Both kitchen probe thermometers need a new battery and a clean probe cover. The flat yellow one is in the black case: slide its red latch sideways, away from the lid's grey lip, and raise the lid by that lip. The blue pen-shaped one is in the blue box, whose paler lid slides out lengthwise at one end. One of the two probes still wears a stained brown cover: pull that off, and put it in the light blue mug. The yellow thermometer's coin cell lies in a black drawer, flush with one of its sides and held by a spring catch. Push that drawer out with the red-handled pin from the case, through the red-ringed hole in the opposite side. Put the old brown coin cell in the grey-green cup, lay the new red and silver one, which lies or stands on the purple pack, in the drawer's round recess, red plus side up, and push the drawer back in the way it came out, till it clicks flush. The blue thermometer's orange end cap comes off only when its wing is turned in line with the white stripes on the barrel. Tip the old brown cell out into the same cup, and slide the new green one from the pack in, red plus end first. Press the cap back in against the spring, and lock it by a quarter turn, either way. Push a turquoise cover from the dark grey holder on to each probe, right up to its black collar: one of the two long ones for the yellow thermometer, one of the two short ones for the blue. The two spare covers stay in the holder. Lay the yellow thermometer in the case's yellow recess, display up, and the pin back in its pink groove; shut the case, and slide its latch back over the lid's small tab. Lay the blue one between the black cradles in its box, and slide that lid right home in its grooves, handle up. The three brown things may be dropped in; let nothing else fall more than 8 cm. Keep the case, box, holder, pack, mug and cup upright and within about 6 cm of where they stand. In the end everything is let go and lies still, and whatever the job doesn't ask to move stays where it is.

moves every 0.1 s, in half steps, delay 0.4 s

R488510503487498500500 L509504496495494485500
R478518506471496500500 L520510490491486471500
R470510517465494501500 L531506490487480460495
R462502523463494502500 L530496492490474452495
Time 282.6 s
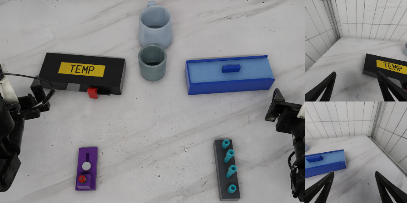C562 R585656337518531593598503480093 L415657343478524595597499523093

R459512520456494501495 L525494492489472450493
R457522512448494503495 L523500489487470449495
R456520510445494502492 L524504486485470450494
R454514511445494502494 L525502488485470450500
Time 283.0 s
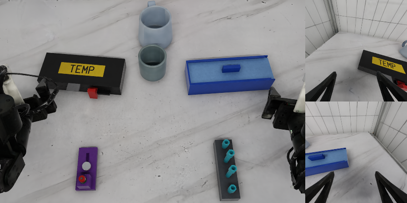C562 R583656338516538591598501483093 L419660341479531593596491525091

R452514510444494503494 L525500488486472451495
R451524508441492502500 L527500487487472451500
R451528504438492501495 L529498486487472451495
R447526501436490502500 L529496486487472451500
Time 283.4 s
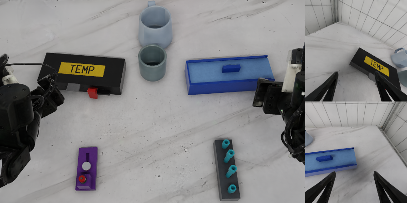C562 R574654345510556582599499489085 L428659340479543588587467537082

R445520500439490503495 L530492488487472451494
R445516497439490503500 L532490489489472450500
R446516495439490503495 L537490489488474448494
R448514494439490503500 L539490488488476448500
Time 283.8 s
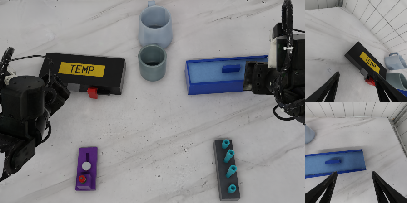C562 R567652352506573568600497494078 L436660338482554582572451549076

R452514492445492502495 L539492488487476449495
R460514486452492501500 L537492489489478454500
R470514479458494500500 L529492491491482462500
R482512476471496500500 L527494492492484464500
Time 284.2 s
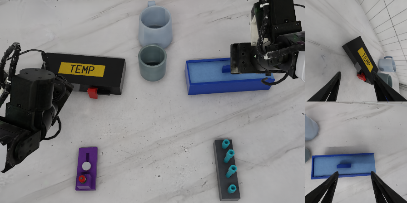C562 R558651359502587549600498500072 L443659337486563576552439560069

R491510476480498501500 L526494494491486467500
R493508477487500500500 L527490496492486469500
R493504486491500500500 L523490498495490476500
R491502491 L521492499494490478495
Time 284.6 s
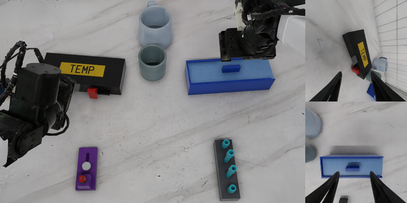C562 R552650363499594533600499504069 L449658336493569572532433567065

R490502494 L521494497494492478495
R490502494 L523492498494490478500
R492502493 L520494499496492482500
R493504495 L513494500497496488500
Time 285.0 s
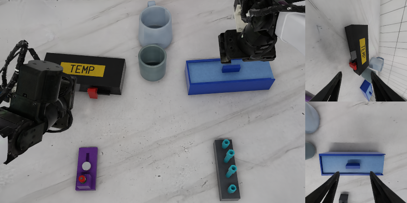C562 R552651361499596529600499505069 L453656335498572570520432571065

R497504495 L506494504
R498504496 L504494503
L502494504
L500494504
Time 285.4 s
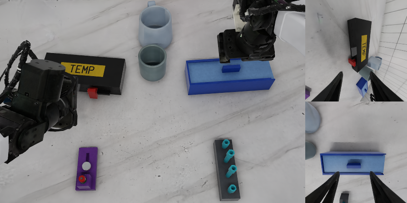C562 R552651361499596528600499505069 L456656335502573568510432573061

L500496504
hold
hold
hold
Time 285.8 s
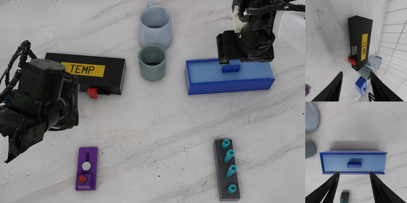C562 R551651360499596526600500504069 L457655334504574567508433573061

hold
hold
hold
R498516505505500502500 L503510525503500501500
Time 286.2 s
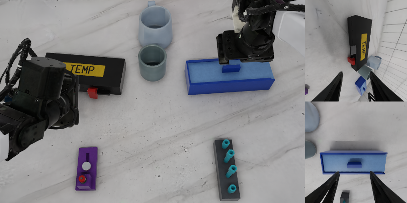C562 R551651360499596526600500504069 L457655335504574567508433574061

R495534509511500504500 L506522550506498499500
R495548507508502503500 L508530563507498501500
R496544506508502503500 L504526564509498500500
R495530513511502504500 L504512560513500498500
R499534512508500503500 L504506556513500498500
R501524506 L505508548511502499500
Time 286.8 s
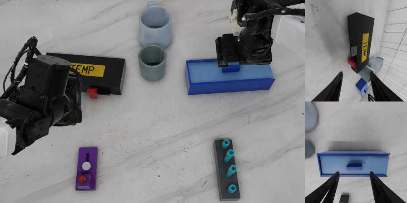C562 R551656360499596526600500505069 L458659338503576565508434575061

R501514506 L506514544509502500500
R502508504 L502506532507502501500
R503508501 L499500521507502501500
R521508501 L497490512507502501500
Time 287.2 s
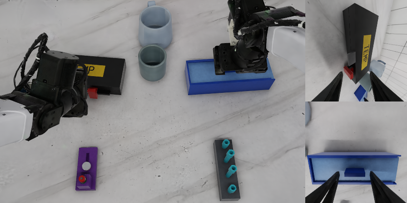C562 R551662360498596528600501504069 L459664345502575566506434575061

R536508501 L496490511506502499500
R563506501499498498500 L506492508
R585502506 L517492507
R596496507 L527492505
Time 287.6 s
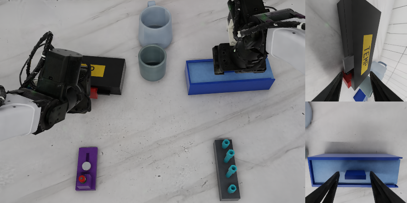C562 R550662361498595530600501504069 L460667349502575566506434575061

R601498503 L531492505
R581498497 L530494503
R580498495499494498500 L528496502
R580498495499494498500 L528496502
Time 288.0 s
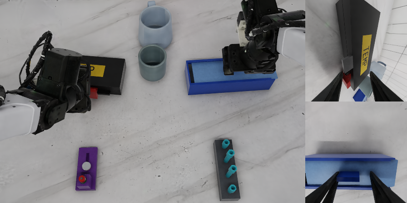C562 R558664362496596529600502504068 L460667349503574567506433574061

R568498494 L523496502
R570498493 L516498501
R562500495 L504498500
R562500495 L504500500
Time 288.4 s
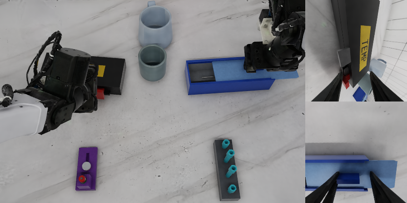C562 R571664363497595530600502504068 L465666349504574568508432573061

R561502497 L504500500
R550502498 L504500500
R540500501 L504500500
R534498501 L504500500
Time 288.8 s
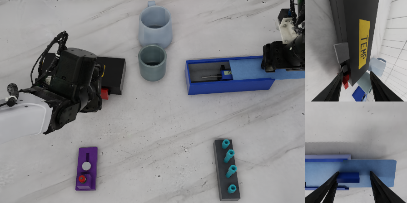C562 R581664363498595530600502503068 L467666349504573568507432573061

R536498501 L504500500
R531498501 L504500500
R526498499 L504500500
R526498499
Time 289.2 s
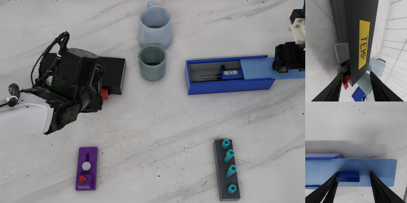C562 R589664363497595530600502505068 L467666349502573568507432573061

R529498500
R533498500
R533498500499502498500
R529498500
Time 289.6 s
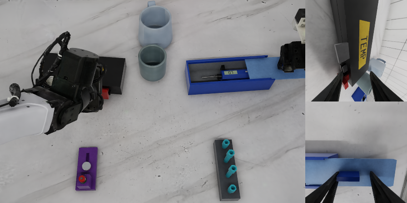C562 R592664363496595530600502505068 L467666350502573568506432573061

R524498500
R520498499
R520500499
R520500499
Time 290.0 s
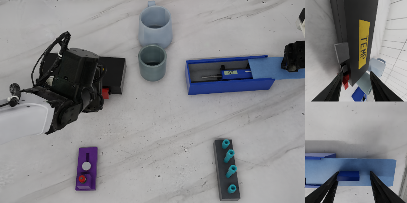C562 R594664363495595530600503505068 L467666350502573569507432573061

R517500498
R513500498
R510502497
R505502497
